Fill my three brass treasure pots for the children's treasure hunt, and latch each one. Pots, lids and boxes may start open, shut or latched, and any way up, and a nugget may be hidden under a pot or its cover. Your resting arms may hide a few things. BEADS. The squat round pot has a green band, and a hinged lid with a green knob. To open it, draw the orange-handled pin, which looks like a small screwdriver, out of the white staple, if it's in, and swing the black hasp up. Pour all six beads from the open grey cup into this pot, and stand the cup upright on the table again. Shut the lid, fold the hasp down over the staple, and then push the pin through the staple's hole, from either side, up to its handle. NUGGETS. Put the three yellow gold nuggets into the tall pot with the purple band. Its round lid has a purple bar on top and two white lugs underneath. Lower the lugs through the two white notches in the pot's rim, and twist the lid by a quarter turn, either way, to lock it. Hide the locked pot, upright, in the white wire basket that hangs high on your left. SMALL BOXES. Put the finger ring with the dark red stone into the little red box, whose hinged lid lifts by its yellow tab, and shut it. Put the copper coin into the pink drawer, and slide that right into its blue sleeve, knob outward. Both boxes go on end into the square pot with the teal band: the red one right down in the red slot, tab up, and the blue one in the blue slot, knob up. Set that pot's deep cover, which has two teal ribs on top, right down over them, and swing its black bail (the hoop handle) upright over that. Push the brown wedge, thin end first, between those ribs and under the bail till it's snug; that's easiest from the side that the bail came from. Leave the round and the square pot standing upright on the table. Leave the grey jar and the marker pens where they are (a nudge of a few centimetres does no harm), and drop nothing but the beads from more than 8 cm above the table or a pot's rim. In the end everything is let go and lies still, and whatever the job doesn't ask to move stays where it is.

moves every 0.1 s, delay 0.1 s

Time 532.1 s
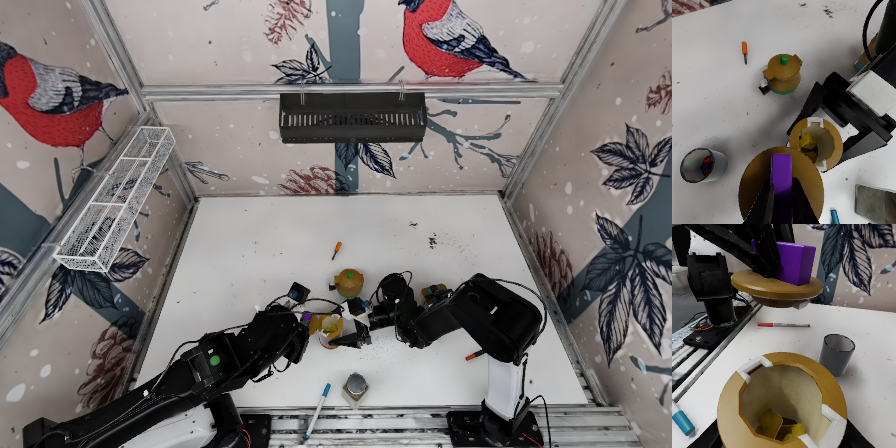C549 R497695332404516479478497598058 L487674328540566563586498448013

R505507491495497497490 L531516510503493499500
R504505495496499498490 L511507520504489497500
R502502498 L504498516505491496500
R501501500 L500492511504493495500
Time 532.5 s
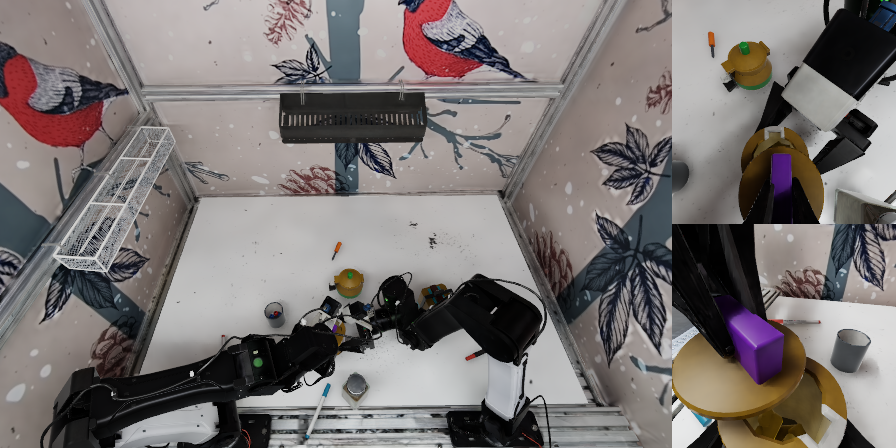C549 R498697329405517475475500597058 L498681326539569561584501446013

L499493510504494496500
L498494509503495497500
L498495508503495498500
L497496506502496499490
